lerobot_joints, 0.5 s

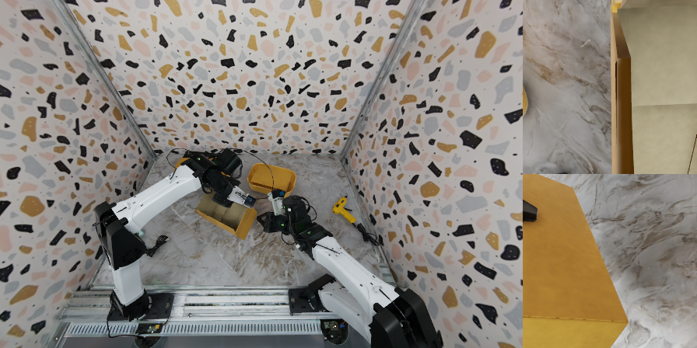R joints 25 60 31 -8 -27 31, 250 -107 154, 46 70 -54, 33 -70 -63, 0. L joints -43 115 112 -71 7 77, 313 -14 186, 14 -29 -95, -84 48 -26, 2. Camera -62 -91 791, 64 -3 -77, -3 -100 2
{"right_j1.pos": 24.6, "right_j2.pos": 60.0, "right_j3.pos": 31.2, "right_j4.pos": -8.2, "right_j5.pos": -27.0, "right_j6.pos": 31.1, "right_grip.pos": 0, "left_j1.pos": -43.1, "left_j2.pos": 114.9, "left_j3.pos": 112.3, "left_j4.pos": -70.9, "left_j5.pos": 6.9, "left_j6.pos": 76.7, "left_grip.pos": 2}

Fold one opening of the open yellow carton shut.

{"right_j1.pos": 30.6, "right_j2.pos": 60.7, "right_j3.pos": 41.2, "right_j4.pos": -37.1, "right_j5.pos": -20.0, "right_j6.pos": 54.8, "right_grip.pos": 0, "left_j1.pos": -43.4, "left_j2.pos": 129.4, "left_j3.pos": 118.3, "left_j4.pos": -79.8, "left_j5.pos": 1.5, "left_j6.pos": 66.5, "left_grip.pos": 0}
